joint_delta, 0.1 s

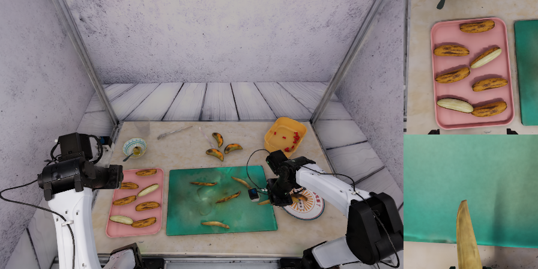R joints 20 85 55 -59 -4 -76, 225 -209 85, 0 8 -100, 99 10 1, 15. L joints 18 62 84 -84 9 17, 206 348 305, 50 0 -87, 1 -100 0, 45. Camera -133 63 888, 66 1 -75, 0 -100 -1

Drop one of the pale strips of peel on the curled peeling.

R394485481509508690497
